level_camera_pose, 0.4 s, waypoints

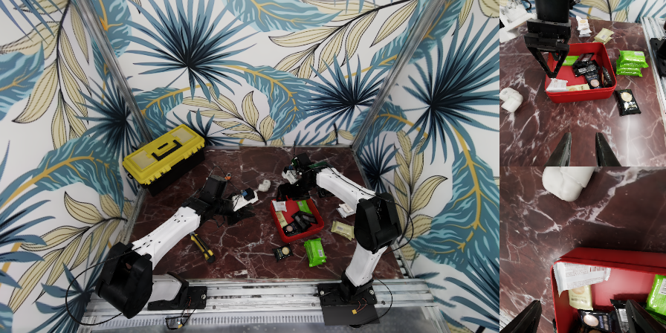R 174 797 460, -37 93 6, 90 34 27, 80. L 19 722 361, 83 55 14, 18 -2 -98, 22. Camera 895, 2 78 62, 100 -2 0
R543699365463593506590534527080 L505680340583555514518498402022

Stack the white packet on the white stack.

R541699365460592506588536530081 L505681340583555514518498402022
